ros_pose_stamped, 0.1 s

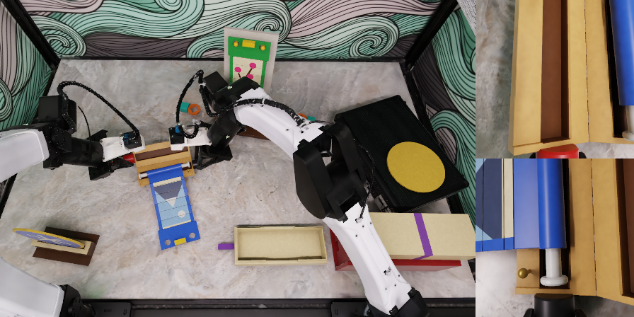R 359 83 35, -27 52 -81, 95 26 -14, 24. L 356 260 52, 31 -47 -83, -95 -25 -21, 24. Camera 11 -5 708, 47 -1 -88, 0 -100 1
right_pose: {position: {x: 0.3591, y: 0.0828, z: 0.0350}, orientation: {x: -0.593, y: -0.745, z: -0.126, w: 0.278}}
right_gripper: {position: 0.0239}
left_pose: {position: {x: 0.3555, y: 0.2601, z: 0.0521}, orientation: {x: 0.741, y: -0.605, z: 0.278, w: 0.088}}
left_gripper: {position: 0.0241}

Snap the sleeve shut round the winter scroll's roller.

right_pose: {position: {x: 0.3632, y: 0.0816, z: 0.0341}, orientation: {x: -0.601, y: -0.743, z: -0.129, w: 0.265}}
right_gripper: {position: 0.0000}
left_pose: {position: {x: 0.3716, y: 0.2575, z: 0.0647}, orientation: {x: 0.690, y: -0.621, z: 0.373, w: -0.019}}
left_gripper: {position: 0.0000}
